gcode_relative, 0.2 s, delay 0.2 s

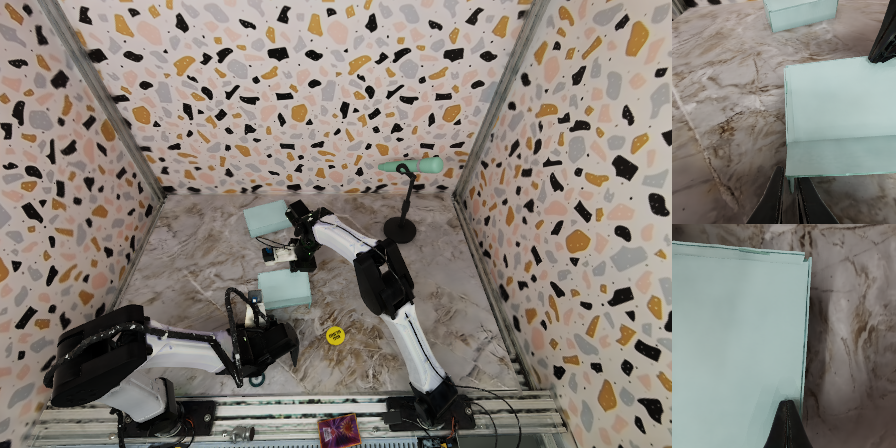R 376 38 56, -3 39 -92, 98 21 6, 0. L 233 126 54, 84 17 -51, 14 -99 -9, 8. Camera -142 -67 858, 66 -3 -75, -2 -100 1

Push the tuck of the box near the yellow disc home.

T2 G91 G1 X0.2 Y0.0 Z-0.6 A0.1 B0.1 C-0.1 S0.0
